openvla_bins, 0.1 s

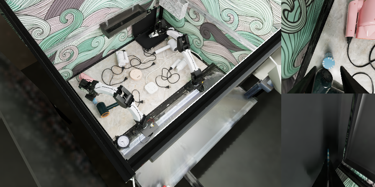R 148 -626 1853, -41 -17 90, -42 -84 -34, 3. L -389 23 1435, -30 30 90, 45 -79 42, 56. Camera 1401, 1 -45 -89

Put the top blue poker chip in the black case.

129 128 126 128 128 128 55 128 129 130 128 128 128 155
